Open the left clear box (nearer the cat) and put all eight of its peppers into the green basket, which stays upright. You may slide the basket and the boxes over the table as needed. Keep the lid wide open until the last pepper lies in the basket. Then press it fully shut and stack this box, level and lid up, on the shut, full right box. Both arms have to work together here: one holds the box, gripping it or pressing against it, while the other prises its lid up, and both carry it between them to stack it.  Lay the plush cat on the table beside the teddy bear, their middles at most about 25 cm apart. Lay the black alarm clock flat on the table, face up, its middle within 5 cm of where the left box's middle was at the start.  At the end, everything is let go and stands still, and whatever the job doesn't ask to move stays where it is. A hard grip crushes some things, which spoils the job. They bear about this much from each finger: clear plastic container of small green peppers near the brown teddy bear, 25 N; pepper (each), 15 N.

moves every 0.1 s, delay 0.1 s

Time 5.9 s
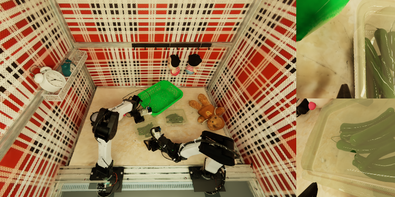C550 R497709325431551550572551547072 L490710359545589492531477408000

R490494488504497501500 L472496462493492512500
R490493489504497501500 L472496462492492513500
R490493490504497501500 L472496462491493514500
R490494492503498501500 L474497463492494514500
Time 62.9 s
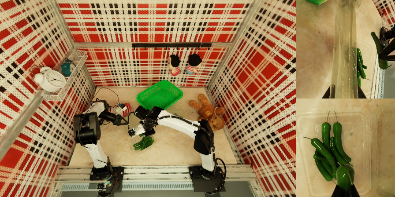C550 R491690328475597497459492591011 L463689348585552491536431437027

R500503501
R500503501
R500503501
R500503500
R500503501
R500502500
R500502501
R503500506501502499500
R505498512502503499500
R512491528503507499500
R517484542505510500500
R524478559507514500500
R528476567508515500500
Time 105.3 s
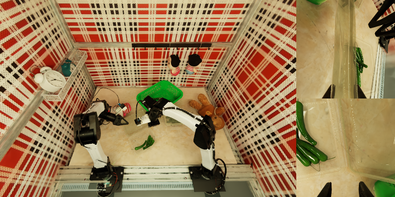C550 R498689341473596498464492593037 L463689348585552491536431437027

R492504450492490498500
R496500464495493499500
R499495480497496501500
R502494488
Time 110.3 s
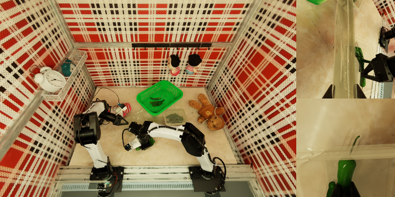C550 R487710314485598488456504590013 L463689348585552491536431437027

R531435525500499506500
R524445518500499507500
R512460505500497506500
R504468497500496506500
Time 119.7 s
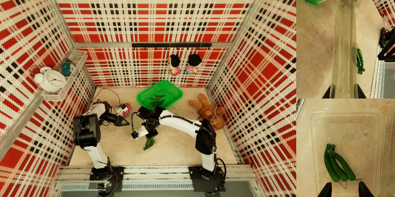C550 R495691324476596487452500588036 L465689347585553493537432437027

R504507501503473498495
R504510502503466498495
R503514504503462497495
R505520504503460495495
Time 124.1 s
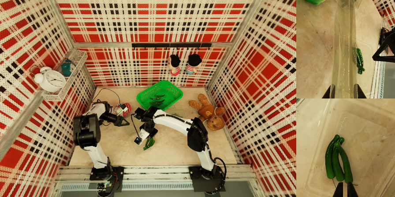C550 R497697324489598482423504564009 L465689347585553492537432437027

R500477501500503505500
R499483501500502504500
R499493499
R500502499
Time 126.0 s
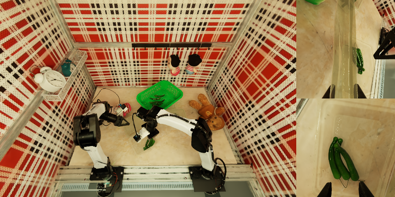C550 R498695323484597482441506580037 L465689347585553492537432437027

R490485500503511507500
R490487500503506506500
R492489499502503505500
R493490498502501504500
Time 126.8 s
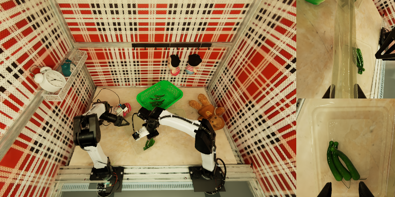C550 R497693323479597485451503587037 L465689347585553492537432437027

R498497500
R499498501
hold
hold
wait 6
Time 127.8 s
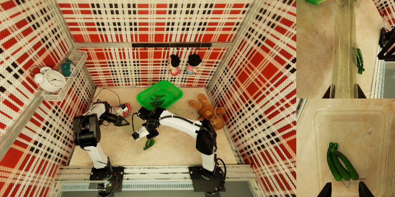C550 R496691323478596486451501587037 L465689347585553492537432437027

hold
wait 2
R501503500501488500495
R503506501503477499495
R503511503504465498495
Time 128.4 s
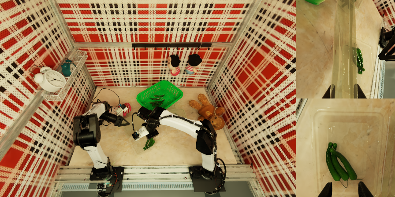C550 R496690323477596486447499585035 L465689347585553492537432437027

R505520504503459494495
R504528505502460492495
R505533505501464491495
R508539502500475491500
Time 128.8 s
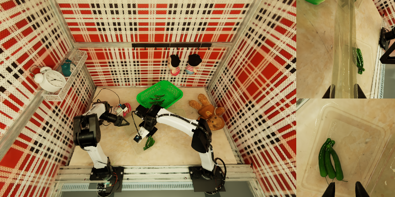C550 R493691325480597484421493560028 L465689347585553492537432437027

R509543500500485492500
R510549498499492493500
R510556497499496493500
R508554497499498493500
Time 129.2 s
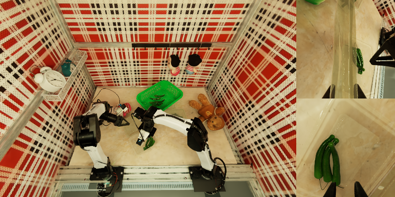C550 R494698325485597482412495547026 L465689347585553492537432437027

R506548498499499494500
R505537500499499494500
R507529500499499494500
R508524499499499494500
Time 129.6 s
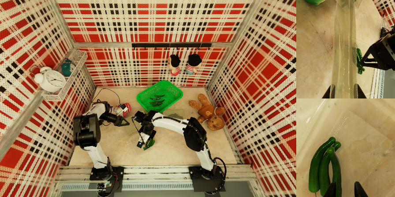C550 R494706325486597482411495546026 L465689347585553492537432437027

R509522498499500494500
R511522497498500493500
R511522497498500492500
R510519497498500493500
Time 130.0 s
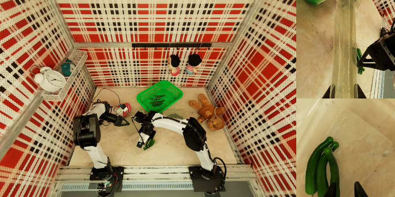C550 R494708325486597483411495546026 L465689347585553492537432437027

R508513497499500495500
R505505498
hold
hold
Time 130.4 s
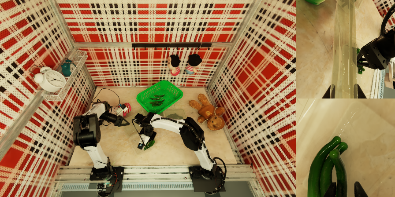C550 R496713324491598481411501546026 L465689347585553492537432437027

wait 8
R499502500
R498506501
R498510500
R498515500
R500518499
R502521498
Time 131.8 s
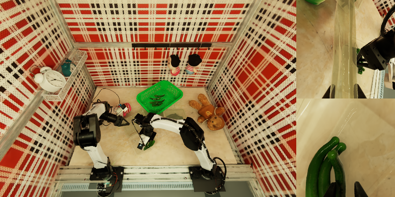C550 R496713324490598482411500546026 L465689347585553492537432437027

R501517498499500500495
R500513499499500500495
R499509500499500500495
R500508499499500500495
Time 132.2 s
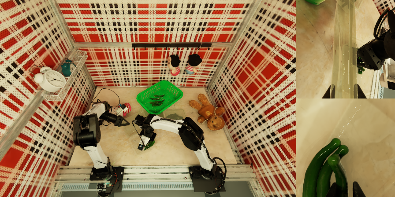C550 R496716324491598482411500546021 L465689347585553492537432437027

R500508499499500500495
R500508499499500500495
R500507499499500500495
R501506499499500499495
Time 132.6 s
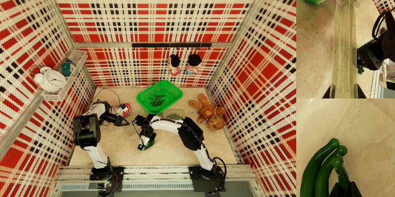C550 R496717324491598482411500546015 L465689347585553492537432437027

R501504498499500500495
R501504498
R502502498499500499500
R503500497499500498508
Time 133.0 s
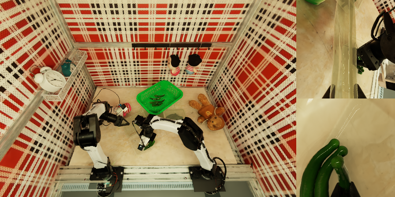C550 R496717324491598482411500546012 L465689347585553492537432437027

R504488497498501498500
R505477496498502497500
R504455498498506498500
R500435502498511500500
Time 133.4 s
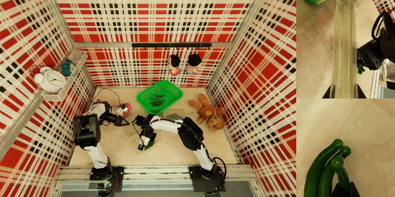C550 R497716324493598481411502546012 L465689347585553492537432437027

R499429504499517503500
R502430503499522504500
R507440500499522503500
R506447502500520504500
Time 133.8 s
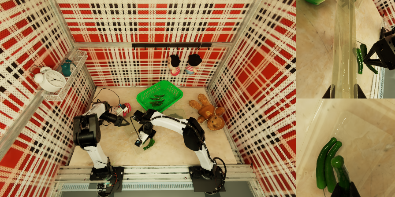C550 R495702324490598481418503557012 L465689347585553492537432437027

R504459503500514504500
R503468503501509504500
R502473504501506504500
R501474504502504504500
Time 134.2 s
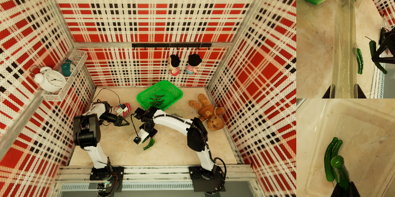C550 R496697324488597480425504566012 L465689347585553492537432437027

R501474504502503505500
R500474505502503505500
R500476504502502505500
R500483503502501504500
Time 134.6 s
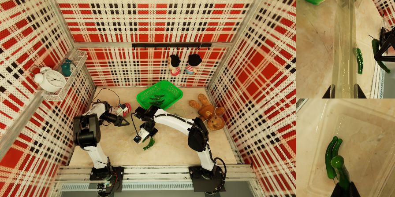C550 R496694324486597481427503568012 L465689347585553492537432437027

R500493500
hold
R500505499
R500505500
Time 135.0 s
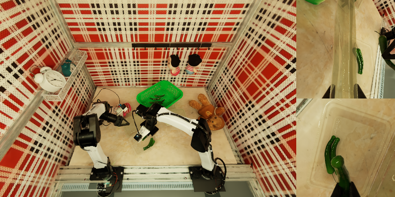C550 R496689325483597483427499569012 L465689347585553492537432437027

R500505500
R500505500
R500505500
R500505500
R500504500
R500504500
R500504500
R502501506501503499500
R504499512502505499500
R509490530504511501500
R514481546506516503500
R518471567510522505500
R520464579513526506500
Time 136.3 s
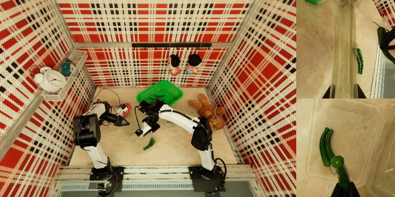C550 R499687333479597487435496576012 L465689347585553492537432437027

R522466584515527506500
R524472586515527505500
R525484587515527504500
R525491590515526504500
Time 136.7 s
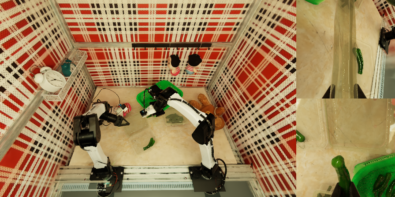C550 R507676360470595507460481590012 L465689347585553492537432437027

R524498592517526504500
R523501595518525504500
R522507595519523504500
R520510596520522504500
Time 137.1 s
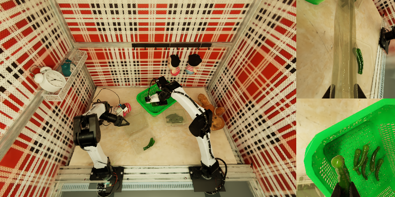C550 R515678386471592526485469594012 L465689347585553492537432437027

R517522586519519503500
R512530578517516503500
R504539561514511503500
R498545549512508502500
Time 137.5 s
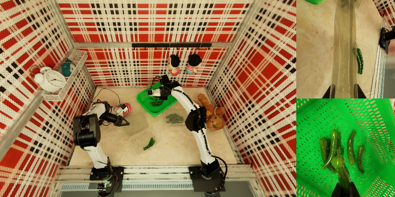C550 R521689409475588541501458591012 L465689347585553492537432437027

R495547538510505502500
R494548531508504501500
R496537526507503501500
R497527521506503501500
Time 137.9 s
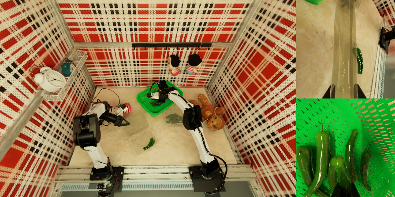C550 R520707417476587544504456589012 L465689347585553492537432437027

R499510517506503501525
R499499515506503501525
R500499511505502500515
R501503504
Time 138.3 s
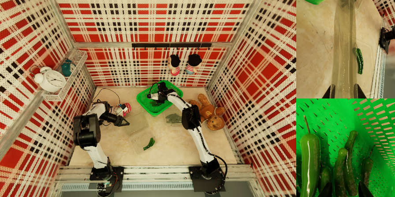C550 R520711421476585548506452588036 L465689347585553492537432437027

R503497502501502499500
R504491499
R506470493500502499500
R508450487499502499500
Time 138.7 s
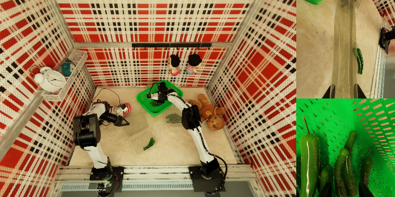C550 R520711421476585548506452588037 L465689347585553492537432437027

R505425472498500500500
R499401464500498502500
R488404445499495504500
R477418427496492505500
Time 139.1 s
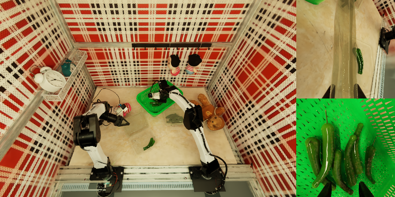C550 R523699412478589541504459591037 L465689347585553492537432437027

R469449409491488504500
R467475403487486502500
R470491405485485500500
R472494408486485500500
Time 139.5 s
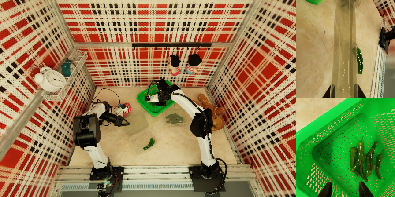C550 R514684385471592528493469595037 L465689347585553492537432437027

R473494410487484500500
R473493409488483500500
R473495410489482500500
R474501411489482499500
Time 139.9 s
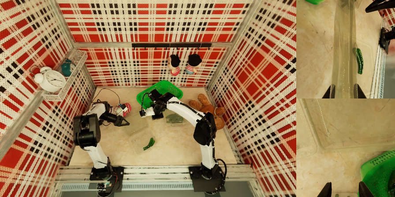C550 R505688355472596506474486595037 L465689347585553492537432437027

R478504421490483498500
R480505430491484498500
R486500451494489499500
R491497466496493500500
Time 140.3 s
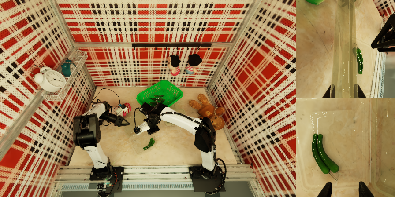C550 R497692330477597489455499589037 L465689347585553492537432437027

R496494482498497501500
R499494491
R500493495
R500493496
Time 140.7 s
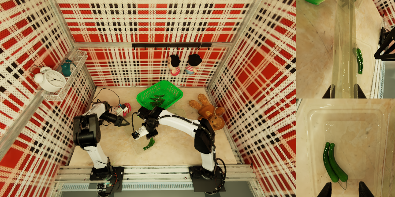C550 R496693324478596486451502587037 L465689347585553492537432437027

R500493496
R500493496
R499492497
R499493498
R499495499
hold
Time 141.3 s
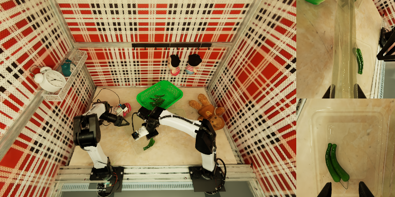C550 R496691323477596486451501587037 L465689347585553492537432437027

hold
hold
R506503503504489496495
R512506504508478491495
R515509505510467486495
